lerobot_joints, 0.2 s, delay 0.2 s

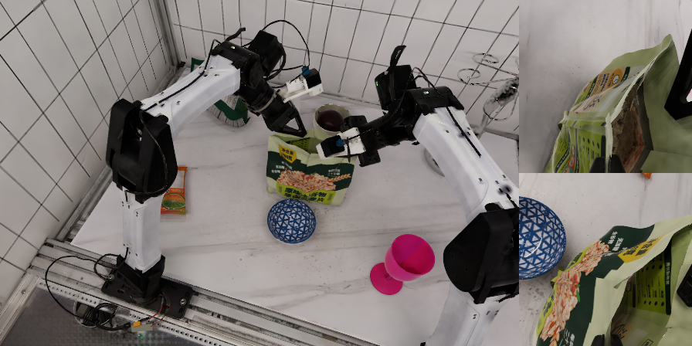R joints 26 115 111 -67 -37 -101, 354 -15 208, -4 65 -76, 73 54 42, 4. L joints -18 112 106 -62 41 27, 392 64 213, 7 -72 -70, -81 -44 38, 4. Camera -120 6 808, 53 16 -84, 30 -95 1
{"right_j1.pos": 26.2, "right_j2.pos": 114.7, "right_j3.pos": 110.7, "right_j4.pos": -67.4, "right_j5.pos": -36.5, "right_j6.pos": -101.2, "right_grip.pos": 5, "left_j1.pos": -18.0, "left_j2.pos": 112.5, "left_j3.pos": 106.1, "left_j4.pos": -61.9, "left_j5.pos": 41.1, "left_j6.pos": 27.4, "left_grip.pos": 5}

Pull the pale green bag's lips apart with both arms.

{"right_j1.pos": 26.8, "right_j2.pos": 113.8, "right_j3.pos": 110.2, "right_j4.pos": -72.5, "right_j5.pos": -36.4, "right_j6.pos": -103.2, "right_grip.pos": 21, "left_j1.pos": -16.8, "left_j2.pos": 112.6, "left_j3.pos": 106.2, "left_j4.pos": -58.1, "left_j5.pos": 38.9, "left_j6.pos": 26.6, "left_grip.pos": 21}
